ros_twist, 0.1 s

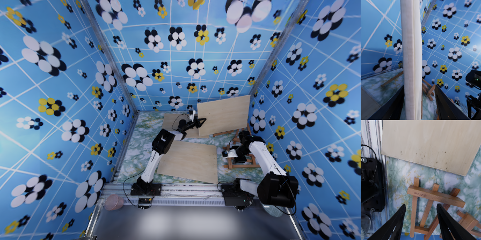R 180 -292 120, -3 20 -98, 100 9 -1, 60. L 477 -112 208, 37 -90 24, -85 -22 47, 54. Camera -114 48 905, 64 3 -77, 1 -100 -3

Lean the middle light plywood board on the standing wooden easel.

right_twist: {linear: {x: 0.000, y: 0.000, z: 0.000}, angular: {x: 0.00, y: 0.00, z: 0.00}}
right_gripper: {position: 0.060}
left_twist: {linear: {x: -0.010, y: 0.004, z: 0.011}, angular: {x: -0.11, y: -0.09, z: -0.02}}
left_gripper: {position: 0.055}
